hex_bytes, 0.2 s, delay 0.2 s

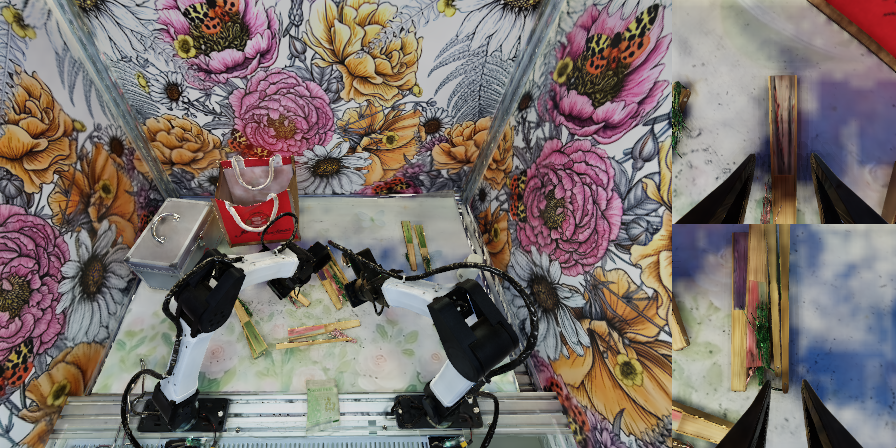R 57 836 448, -23 87 43, 88 0 47, 32. L -174 857 489, -43 83 35, 63 1 77, 57. Camera 878, 0 76 65, 100 0 0

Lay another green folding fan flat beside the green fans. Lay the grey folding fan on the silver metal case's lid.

80B8047F97FF8097FDC2C8037FB7FB8017FF8007E1
